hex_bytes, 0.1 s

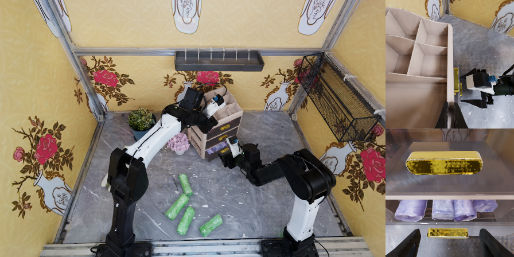R 171 822 562, -47 45 76, 85 0 52, 73. L 98 626 574, 67 63 39, 50 0 -86, 8. Camera 885, 1 76 65, 100 -1 0

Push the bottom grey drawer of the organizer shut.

82080483B8008008002EE800800800800800800FFF
